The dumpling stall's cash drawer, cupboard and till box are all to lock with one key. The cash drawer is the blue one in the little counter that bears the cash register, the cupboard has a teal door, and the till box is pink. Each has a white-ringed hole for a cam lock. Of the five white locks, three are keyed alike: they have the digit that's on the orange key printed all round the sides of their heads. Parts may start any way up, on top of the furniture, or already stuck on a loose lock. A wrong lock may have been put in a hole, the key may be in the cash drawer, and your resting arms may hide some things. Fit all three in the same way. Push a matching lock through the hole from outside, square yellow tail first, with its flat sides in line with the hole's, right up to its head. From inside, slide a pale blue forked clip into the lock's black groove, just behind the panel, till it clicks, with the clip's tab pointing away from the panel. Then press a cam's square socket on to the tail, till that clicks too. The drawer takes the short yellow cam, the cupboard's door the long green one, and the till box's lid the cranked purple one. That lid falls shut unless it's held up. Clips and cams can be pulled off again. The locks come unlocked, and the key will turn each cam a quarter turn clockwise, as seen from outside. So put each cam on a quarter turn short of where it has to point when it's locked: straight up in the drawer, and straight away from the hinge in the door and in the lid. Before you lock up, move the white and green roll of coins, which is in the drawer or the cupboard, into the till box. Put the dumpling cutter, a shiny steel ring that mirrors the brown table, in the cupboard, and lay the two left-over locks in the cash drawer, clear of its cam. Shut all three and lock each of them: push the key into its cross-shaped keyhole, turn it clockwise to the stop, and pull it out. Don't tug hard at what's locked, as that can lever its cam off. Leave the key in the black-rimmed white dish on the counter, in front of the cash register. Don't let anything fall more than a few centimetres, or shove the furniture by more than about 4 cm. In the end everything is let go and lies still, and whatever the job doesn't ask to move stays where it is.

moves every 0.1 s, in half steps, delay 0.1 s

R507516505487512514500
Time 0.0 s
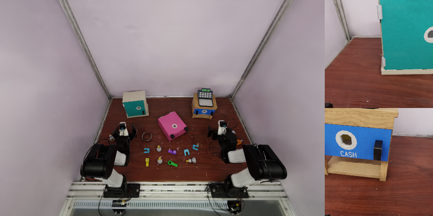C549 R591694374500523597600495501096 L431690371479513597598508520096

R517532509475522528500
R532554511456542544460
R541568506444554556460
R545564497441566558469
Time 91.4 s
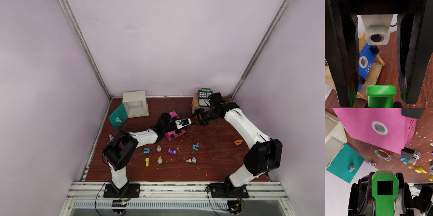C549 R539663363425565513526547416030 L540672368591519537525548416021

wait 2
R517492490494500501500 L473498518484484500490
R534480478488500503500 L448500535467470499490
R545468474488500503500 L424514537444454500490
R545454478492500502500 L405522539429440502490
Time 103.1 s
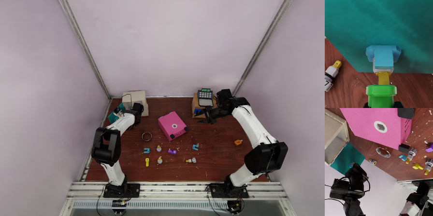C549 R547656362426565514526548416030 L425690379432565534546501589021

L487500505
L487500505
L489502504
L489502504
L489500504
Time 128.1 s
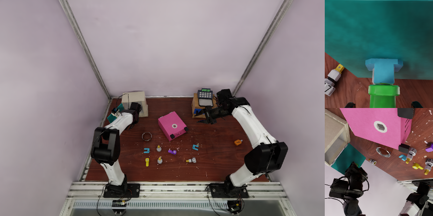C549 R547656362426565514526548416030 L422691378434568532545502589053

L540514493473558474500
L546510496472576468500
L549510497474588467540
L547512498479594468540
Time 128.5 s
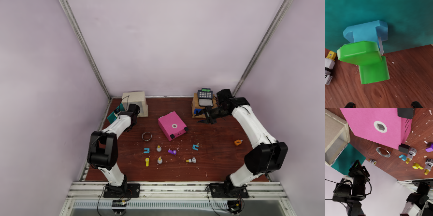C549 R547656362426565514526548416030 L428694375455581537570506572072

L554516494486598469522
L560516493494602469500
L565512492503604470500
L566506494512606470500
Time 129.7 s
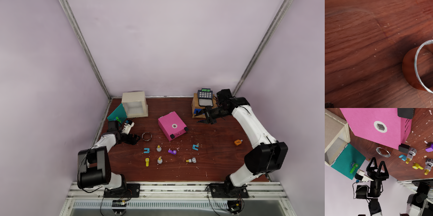C549 R547656362426565514526548416030 L448707359551572548582476448094

L547468473584572477500
L538468471583562479500
L526470478572546484500
L516474484560534488500
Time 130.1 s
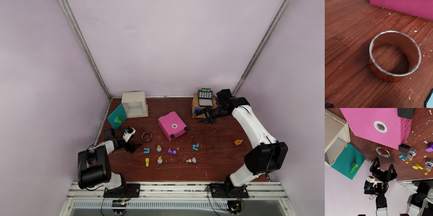C549 R547656362426565514526548416030 L452707353570551550562490422094

L516482500543522491500
L518492511526514494500
L527498514513510495500
L534500515504508495500
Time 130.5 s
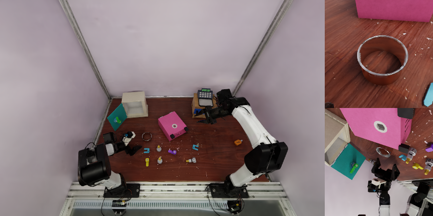C549 R547656362426565514526548416030 L454707352574544552557500418094

L528498512501506495500
L512500509
L501498506
L502498503
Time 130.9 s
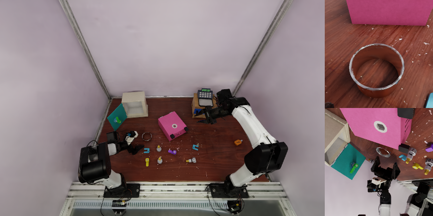C549 R547656362426565514526548416030 L458707354576543550554501416094

hold
hold
hold
hold
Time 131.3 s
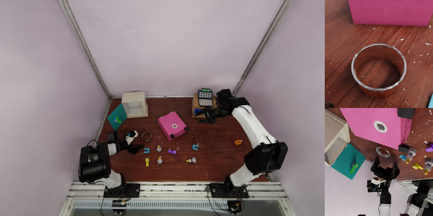C549 R547656362426565514526548416030 L457707354575543550555500417094

L503496498
L503496498
L513498518503500498500
L521500536505498497500
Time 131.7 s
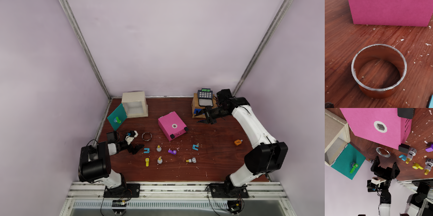C549 R547656362426565514526548416030 L458707355576542550555500417094

L530498556510498497500
L530496568512496500500
L516490563514494504500
L513490557514494504500
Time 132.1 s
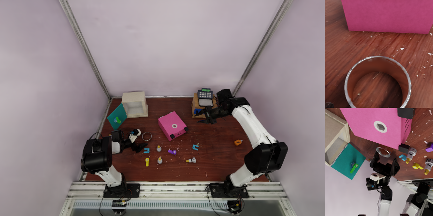C549 R547656362426565514526548416030 L464709359579539548553498415094

L513494550512494505500
L511500540507494505500
L512502532506496506500
L509500532506496506500
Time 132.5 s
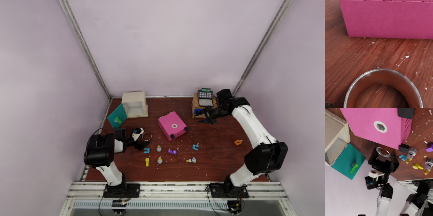C549 R547656362426565514526548416030 L467710362579538548552499415094

L510502529506496506500
L505504520503496505500
L497504515503494505500
L494504510503494505500
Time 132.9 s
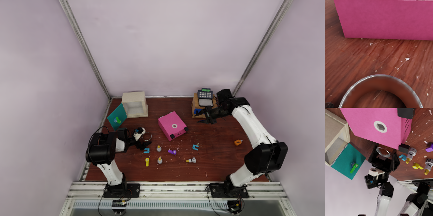C549 R547656362426565514526548416030 L469712363579539547552498414094

L495508503500496504500
L495512499499496505500
L496512500499496505500
L495508503500496504500
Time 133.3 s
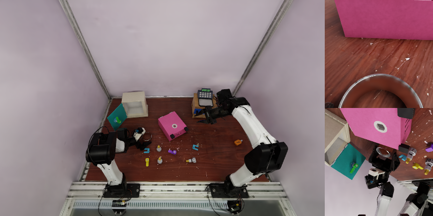C549 R547656362426565514526548416030 L469712362579539547552498415094

L496508505500496504500
L496506505500496504500
L494506506500496504500
L496504505
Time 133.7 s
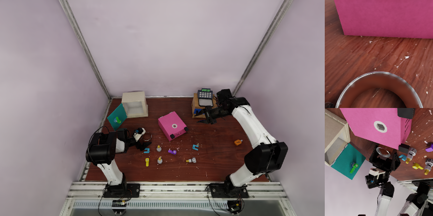C549 R547656362426565514526548416030 L469713362579540548553498415094

L498502504
hold
hold
hold
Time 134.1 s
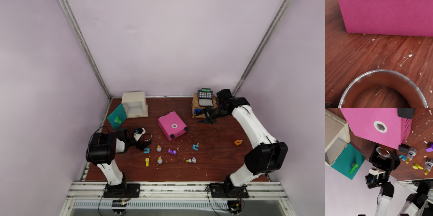C549 R547656362426565514526548416030 L469713363577541549554498416094

hold
L500498500503500501460
L500498500503500501460
L500498500502500499460
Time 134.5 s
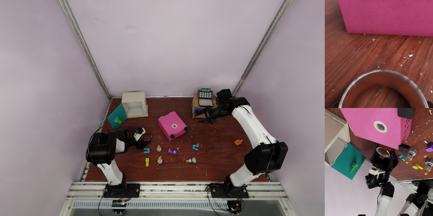C549 R547656362426565514526548416030 L469713363577541549554499416071

L501498502500500500460
L501498502500500500460
L500500500500500500460
hold
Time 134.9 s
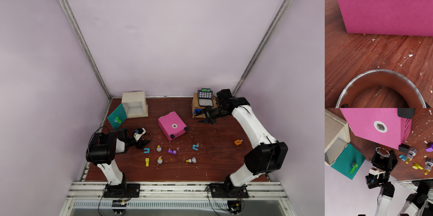C549 R547656362426565514526548416030 L469713362577541549554499416066

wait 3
L499480498
L500460496497500499490
L496452505498496501490
L491452517501490502490
L476462554507468505490
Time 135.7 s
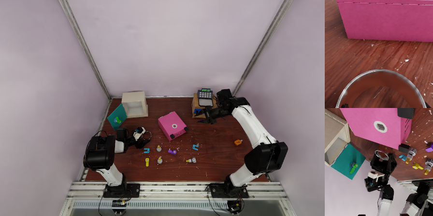C549 R547656362426565514526548416030 L469707362576541550555500416066

L460464583514450508490
L442446619526428505490
L426430643535412505490
L416432637537404497490
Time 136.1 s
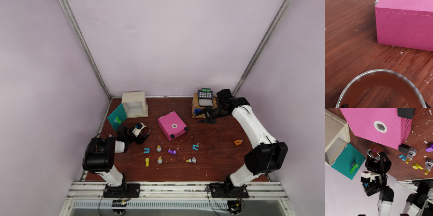C549 R547656362426565514526548416030 L463704374559540570575507434066

L408438625536402491490
L405440606538402482490
L405434595542402478490
L415436580545410474490
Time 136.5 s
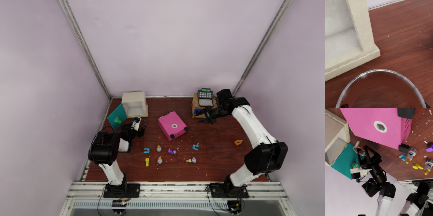C549 R547656362426565514526548416030 L453704388523532592596510472066

L425438569546416471490
L440454560537440476490
L455470554527458482490
L464480542517476490490
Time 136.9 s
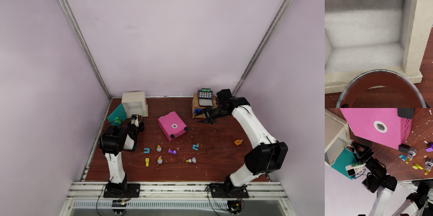C549 R547656362426565514526548416030 L447702397497520598600503503066

L472492532509486495490
L479492519507492496490
L483488515506494499490
L484488512506494499490
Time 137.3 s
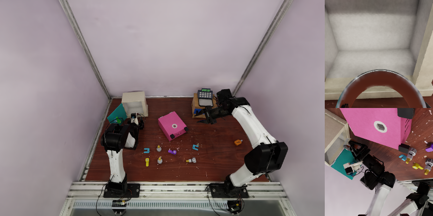C549 R547656362426565514526548416030 L446703399494519598600501506066

L484486512506494499490
L484486512506494499490
L484486512506494499490
L487488510506494499490
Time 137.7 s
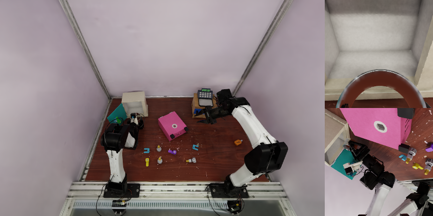C549 R547656362426565514526548416030 L445703400494518598600501506066

L491492505
L497494502
L498494501
L498496501
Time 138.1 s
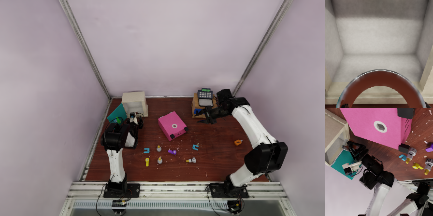C549 R547656362426565514526548416030 L444702401491516598600500509066

hold
hold
hold
hold
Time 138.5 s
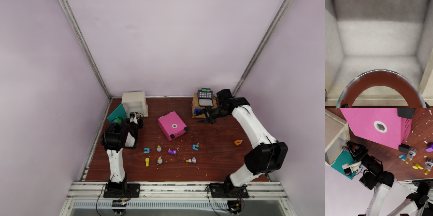C549 R547656362426565514526548416030 L444701401491516598600500509066

L500506516497502499490
L499512533496502500490
L497516550
L497524555491502501490
L501528553489504502490
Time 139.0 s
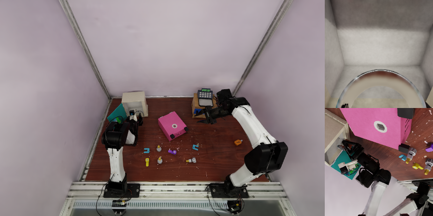C549 R547656362426565514526548416030 L442701408490513599599499511066

L502526547489504502490
L505524532489506502490
L505524525491506501490
L506522522492506502490
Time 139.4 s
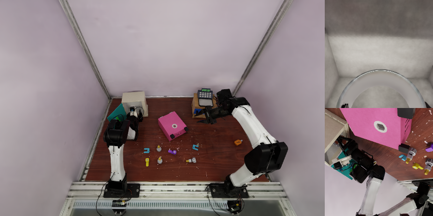C549 R547656362426565514526548416030 L441701416490514599599499511066

L505520516492504502490
L505518516492504502490
L505516513494504501490
L505518516494504501490
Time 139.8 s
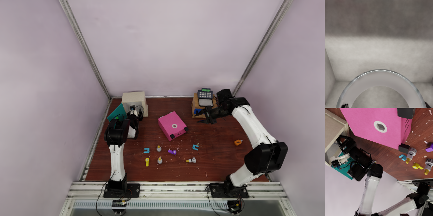C549 R547656362426565514526548416030 L441702419490514599599499511066

L504518514494504501490
L505516516494504501490
L505512516494504501490
L506512510494504501490
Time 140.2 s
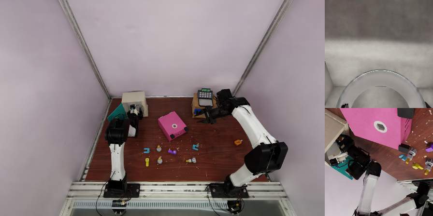C549 R547656362426565514526548416030 L441702422489513599599499511066

L506516503494504501490
L506518499492504502490
L506518499492504502490
L506516499494504501490
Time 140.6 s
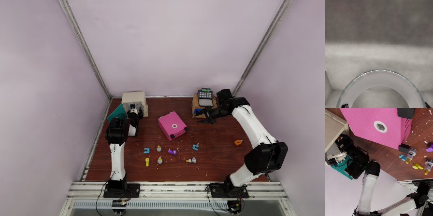C549 R547656362426565514526548416030 L441702422489514598599499511066

L506514499494504501490
L504512500494504501490
L504510500
L503504501
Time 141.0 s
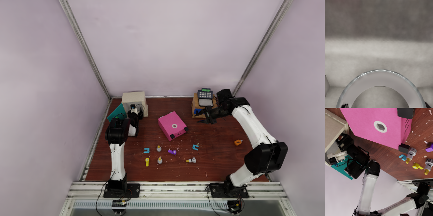C549 R547656362426565514526548416030 L442704422491516598600500509066

hold
hold
L498496501
L498496501
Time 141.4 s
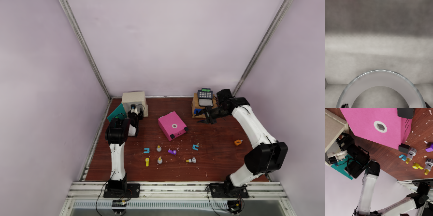C549 R547656362426565514526548416030 L442704422491517598600500509066

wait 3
L500498500503500501521
L500498500503500501521
L500498500503500501519
hold
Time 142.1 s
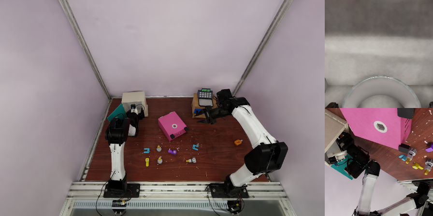C549 R547656362426565514526548416030 L442704422491516598600500509086

hold
hold
hold
hold
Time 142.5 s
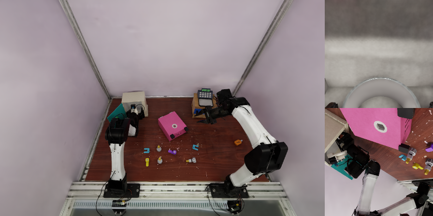C549 R547656362426565514526548416030 L442704422491516598600500509086

L508486477504498500500
L515470454507498500500
L517480437503498501500
L513476435500498500500
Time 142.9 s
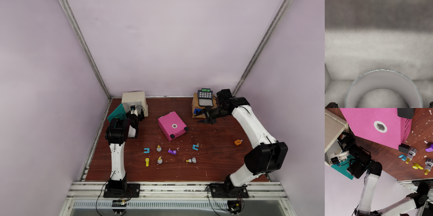C549 R547656362426565514526548416030 L441707417490518598600501510086

L515460443503498501500
L512460445504498502500
L520456456501506513500
L530454468498512524500
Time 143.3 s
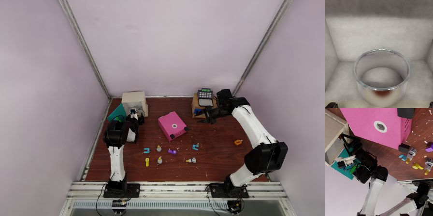C549 R547656362426565514526548416030 L443704409490519598600503509086

L522454471483516547500
L511462463468518565500
L509460451458524582500
L511460443452530593500
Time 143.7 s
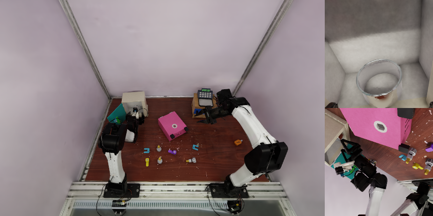C549 R547656362426565514526548416030 L444693406492522597596528502086

L499460436447536596500
L490456434444540595500
L465462432436544581500
L441470430428544567500
